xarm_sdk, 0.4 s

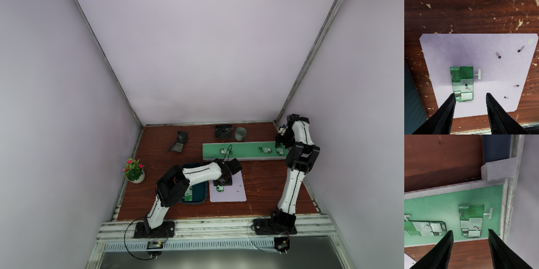R 452 -484 68, 0 1 -100, -16 -99 -1, 55. L 227 -62 47, 16 -8 -98, -2 -100 7, 50. Camera -106 35 898, 64 1 -77, -2 -100 -3
right.set_servo_cartesian([451.7, -484.4, 67.7, -179.7, 0.0, -8.9])
right.set_gripper_position(543)
left.set_servo_cartesian([227.4, -62.3, 47.4, 175.7, -9.4, -0.6])
left.set_gripper_position(489)

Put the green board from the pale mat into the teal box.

right.set_servo_cartesian([451.8, -484.2, 67.8, -179.8, 0.0, -9.0])
right.set_gripper_position(555)
left.set_servo_cartesian([223.5, -52.0, 40.3, 178.3, -9.1, -0.1])
left.set_gripper_position(496)
